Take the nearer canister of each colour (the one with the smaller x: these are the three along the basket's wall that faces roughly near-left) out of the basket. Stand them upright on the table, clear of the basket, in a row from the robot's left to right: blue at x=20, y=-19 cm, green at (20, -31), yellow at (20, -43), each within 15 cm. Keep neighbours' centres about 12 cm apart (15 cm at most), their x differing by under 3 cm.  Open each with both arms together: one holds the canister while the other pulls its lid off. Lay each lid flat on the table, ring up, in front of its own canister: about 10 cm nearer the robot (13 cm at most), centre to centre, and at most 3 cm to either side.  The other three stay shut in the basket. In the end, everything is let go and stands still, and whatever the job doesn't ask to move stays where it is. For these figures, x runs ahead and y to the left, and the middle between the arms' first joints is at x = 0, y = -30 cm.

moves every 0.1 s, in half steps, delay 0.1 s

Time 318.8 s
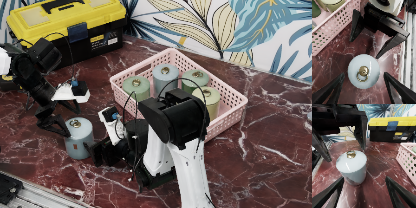C543 R459752491431524569571502570089 L444744493558580487480498402089

R466502484504482502500 L501488494
R470500486504484502500 L502488496
R473498489504486502500 L502488496
R473500489503486501500 L501490497
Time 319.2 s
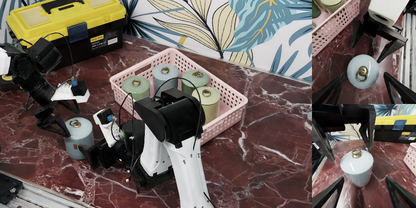C543 R456753490428524565568502574089 L444743492558580486480498402089

R472502487503486501500 L502492499
R475502488503488501500 L503494501
R480504487501490502500 L501496502
R485502488501492502500 L502496503
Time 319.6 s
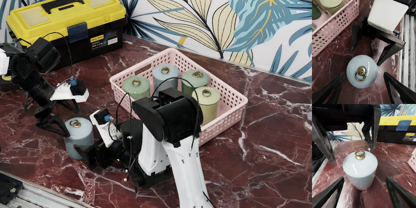C543 R453753490426523563565501576089 L444743492559580486479498402089

R488498489501492502500 L502496503
R489496490503494501500 L502496503
R489494490503494501500 L502496503
R490496492
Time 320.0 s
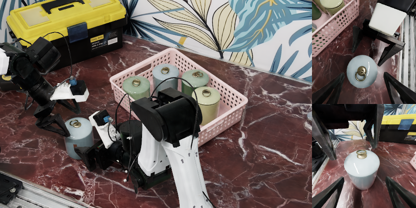C543 R453753489425524562564502577089 L444742492559580486479498402089

R492496495
R496496498
hold
hold
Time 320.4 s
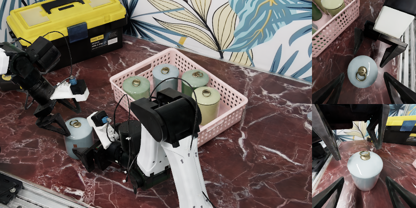C543 R452753489424523561562501578089 L444742492559580486479498402089

hold
R499500503 L501506502500500500460
R498502504 L501510504500500500460
R494502509 L502514506500500500475
R490506511 L503518508
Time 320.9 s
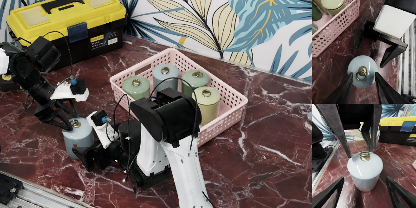C543 R451752489424522561562501578089 L444742492559579487479499402049

R484510515 L504518507
R478514517 L502518503
R477518520 L501516502
R477522520493502497500 L500514500
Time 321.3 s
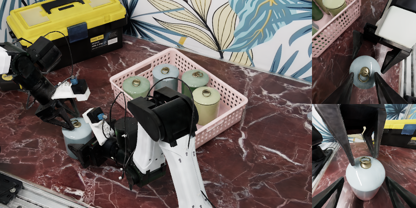C543 R448751491423520560561500579089 L445743494559579487479499402047

R483526518492502495500 L499514498497500499465
R487526516492504495500 L498514497498500501465
R495524510492504495500 L498514497498500501481
R502524506492504495500 L498514497498500501490
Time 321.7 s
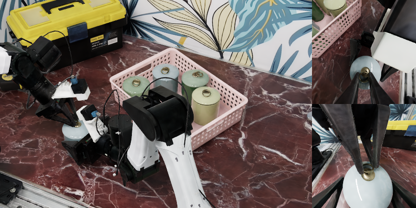C543 R444752494422519559560499580089 L445743494560579487479500402023

R507522503492504495500 L496512498497500502490
R507522503492504495500 L495508496498500504490
R507520503492504495500 L493506497
R506520501492504495500 L493504497
